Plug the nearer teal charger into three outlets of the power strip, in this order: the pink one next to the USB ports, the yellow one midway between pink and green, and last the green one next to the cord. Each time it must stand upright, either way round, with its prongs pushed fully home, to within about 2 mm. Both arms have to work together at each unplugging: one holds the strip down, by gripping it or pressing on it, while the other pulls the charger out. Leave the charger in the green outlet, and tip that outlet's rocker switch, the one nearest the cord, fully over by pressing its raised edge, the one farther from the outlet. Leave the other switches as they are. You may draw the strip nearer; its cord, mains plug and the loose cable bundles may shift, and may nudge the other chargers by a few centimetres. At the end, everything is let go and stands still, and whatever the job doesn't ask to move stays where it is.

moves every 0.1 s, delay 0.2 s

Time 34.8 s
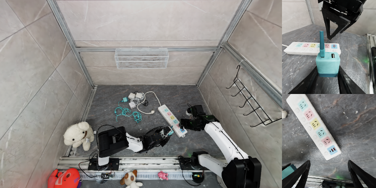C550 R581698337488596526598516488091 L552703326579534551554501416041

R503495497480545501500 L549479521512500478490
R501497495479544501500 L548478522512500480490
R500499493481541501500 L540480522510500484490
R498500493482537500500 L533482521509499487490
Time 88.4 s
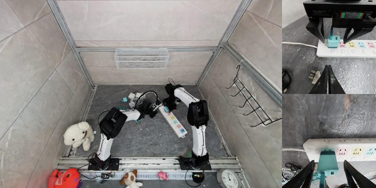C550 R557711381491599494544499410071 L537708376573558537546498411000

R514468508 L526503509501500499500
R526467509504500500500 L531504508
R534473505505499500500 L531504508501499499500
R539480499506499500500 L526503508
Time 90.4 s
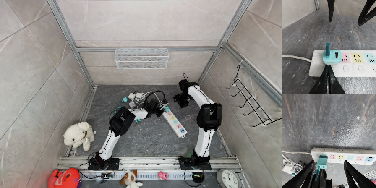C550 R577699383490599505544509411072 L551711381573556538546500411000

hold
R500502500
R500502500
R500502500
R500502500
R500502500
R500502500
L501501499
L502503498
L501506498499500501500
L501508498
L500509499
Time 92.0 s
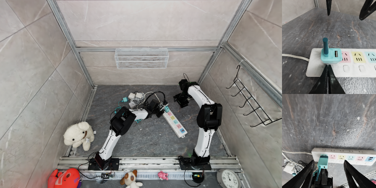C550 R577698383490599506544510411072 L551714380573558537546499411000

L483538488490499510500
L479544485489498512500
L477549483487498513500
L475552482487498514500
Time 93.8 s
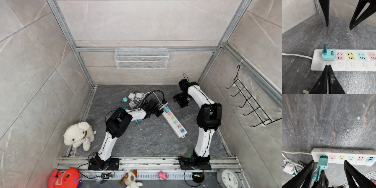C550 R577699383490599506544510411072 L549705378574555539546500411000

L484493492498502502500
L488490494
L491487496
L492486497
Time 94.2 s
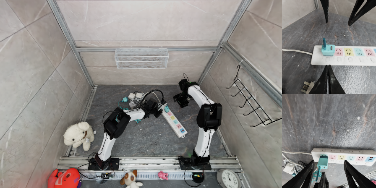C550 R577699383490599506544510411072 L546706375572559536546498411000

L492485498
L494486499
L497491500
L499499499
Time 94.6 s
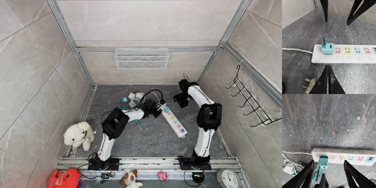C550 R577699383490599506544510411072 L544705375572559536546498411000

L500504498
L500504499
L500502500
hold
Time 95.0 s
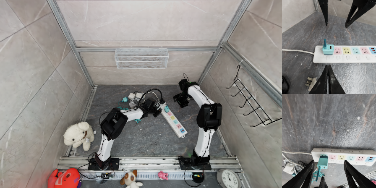C550 R577699383490599506544510411072 L543702375573558536545499410000

hold
hold
hold
hold
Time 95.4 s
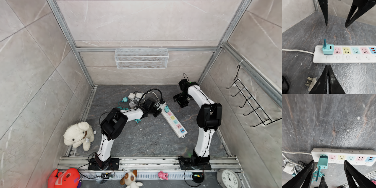C550 R577699383490599506544510411072 L543702375573558536545499410000

hold
hold
hold
hold
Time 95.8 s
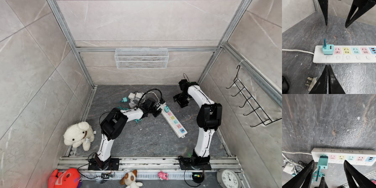C550 R577699383490599506544510411072 L543702375573558536545499410000

hold
hold
hold
hold
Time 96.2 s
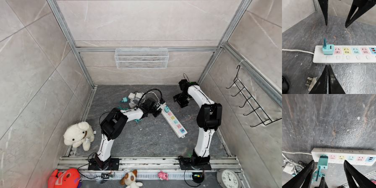C550 R577699383490599506544510411072 L543702375573558536545499410000

done
